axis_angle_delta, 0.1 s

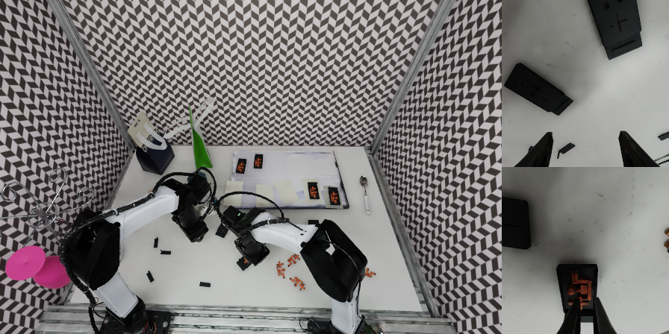R 209 -30 31, 0 1 -100, -71 -71 -1, 9. L 270 174 67, -1 1 -100, -70 -72 0, 65. Camera -102 -61 881, 64 5 -77, 6 -100 -2

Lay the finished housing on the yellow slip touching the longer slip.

right position: 0.1 -0.5 2.5; rotation: -0.86 0.39 0.34 1.2; gripper: 0.9
left position: -0.1 -0.4 0.0; rotation: -0.65 -0.76 -0.06 0.5; gripper: 6.0
